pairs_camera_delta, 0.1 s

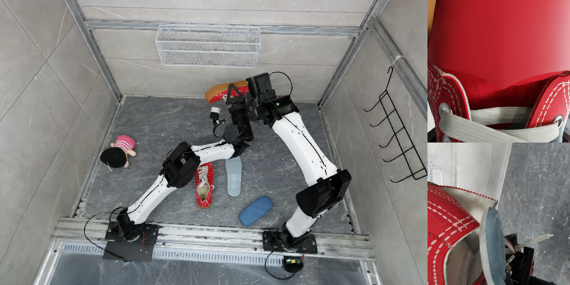R 144 -148 834, -3 -27 96, 16 95 27, 3. L 79 -200 872, -23 -96 18, -26 -11 -96, 85. Camera 938, 0 -56 -83

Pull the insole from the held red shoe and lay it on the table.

R: position x=+9 y=+4 z=+4 rotation rx=-1.0 ry=-1.3 rz=+9.8 grip=-3 | L: position x=-1 y=-2 z=+4 rotation rx=-1.4 ry=-3.3 rz=+0.4 grip=-40
